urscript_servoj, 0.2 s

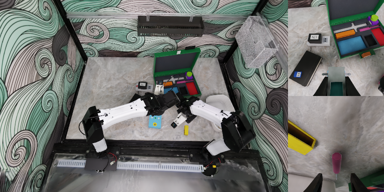R joints 36 88 51 -52 19 -94, 230 -203 52, 21 -25 -95, 76 65 0, 45. L joints -64 97 87 -52 -40 -50, 269 -11 220, 74 -5 -67, -8 -100 -1, 24. Camera -159 45 956, 50 3 -86, 3 -100 -1
servoj([0.6237, 1.5274, 0.8814, -0.9041, 0.3238, -1.6472]) # right
rq_move(129) # right
servoj([-1.1198, 1.7010, 1.5231, -0.9074, -0.6937, -0.8674]) # left
rq_move(189) # left

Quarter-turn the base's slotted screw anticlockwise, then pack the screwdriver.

rq_move(132) # right
servoj([-1.1209, 1.6967, 1.5283, -0.8953, -0.7163, -0.8674]) # left
rq_move(224) # left
